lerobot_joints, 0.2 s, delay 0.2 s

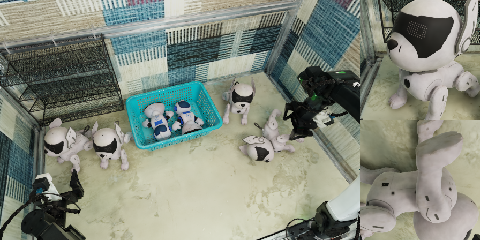R joints -10 98 89 -78 -9 99, 320 -337 147, 5 15 -99, -94 35 0, 84. L joints 37 107 33 68 41 3, 406 469 118, 99 -7 -10, -7 -100 2, 91. Camera 35 182 823, 54 -19 -82, -32 -95 1
{"right_j1.pos": -10.4, "right_j2.pos": 98.1, "right_j3.pos": 89.1, "right_j4.pos": -78.5, "right_j5.pos": -9.3, "right_j6.pos": 99.5, "right_grip.pos": 91, "left_j1.pos": 36.8, "left_j2.pos": 107.4, "left_j3.pos": 33.4, "left_j4.pos": 67.7, "left_j5.pos": 41.2, "left_j6.pos": 2.7, "left_grip.pos": 99}

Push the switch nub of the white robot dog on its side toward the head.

{"right_j1.pos": -12.7, "right_j2.pos": 99.1, "right_j3.pos": 79.2, "right_j4.pos": -67.5, "right_j5.pos": -9.3, "right_j6.pos": 93.9, "right_grip.pos": 100, "left_j1.pos": 36.8, "left_j2.pos": 107.4, "left_j3.pos": 33.4, "left_j4.pos": 67.7, "left_j5.pos": 41.2, "left_j6.pos": 2.7, "left_grip.pos": 100}
